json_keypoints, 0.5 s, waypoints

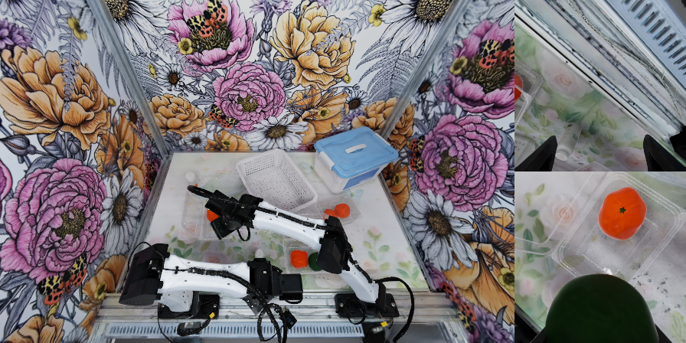R 238 194 140, 25 36 -90, 63 -76 -13, 62. L 32 47 106, 17 -8 -98, -65 74 -17, 79. Camera -120 74 891, 64 0 -77, 0 -100 0
{"right": {"points": [208.4, 151.2, 247.8, 212.3, 225.3, 144.9, 264.2, 162.4, 134.4]}, "left": {"points": [12.2, 55.7, 224.2, 0.0, 83.5, 97.9, 64.5, 9.7, 114.6]}}

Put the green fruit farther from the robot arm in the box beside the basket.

{"right": {"points": [216.6, 162.3, 228.0, 227.1, 233.5, 124.4, 275.1, 172.9, 116.8]}, "left": {"points": [2.2, 77.0, 229.4, -13.0, 95.2, 101.6, 52.9, 23.0, 122.6]}}
